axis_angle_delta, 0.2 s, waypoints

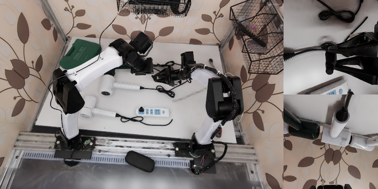R 349 -99 128, 8 89 -45, -98 -2 -20, 27. L 330 -49 202, 22 -43 -88, -11 -90 41, 37. Camera -131 -35 833, 47 2 -88, 5 -100 1

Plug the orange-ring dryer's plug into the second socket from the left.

right position: 0.4 0.3 1.1; rotation: 0.47 -0.87 0.14 2.2; gripper: 1.6
left position: 0.3 -0.3 -0.3; rotation: -0.70 0.46 0.54 2.2; gripper: 3.8
